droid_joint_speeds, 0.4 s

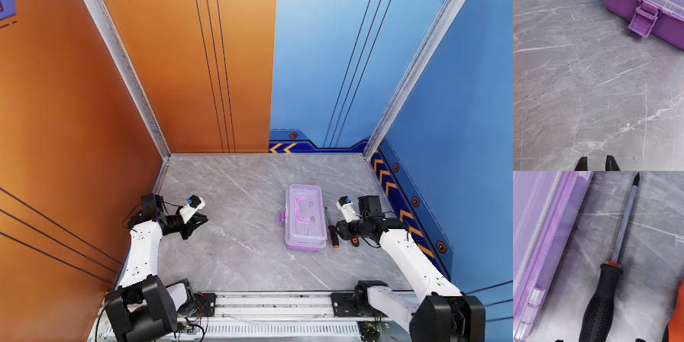R joints 0 62 40 -44 -11 -13, 244 -276 102, 41 18 -89, 27 -96 -7, 41. L joints 21 66 47 -56 55 70, 246 254 176, 44 -70 -56, -84 -55 3, 11. Camera -126 57 880, 65 0 -76, 0 -100 0

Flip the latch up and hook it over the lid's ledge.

[-0.57, 0.12, -0.09, 0.18, -0.95, -1.02, 0.76, -1.15, -0.28, -0.86, 1.67, -0.76, -1.44, 0.88]
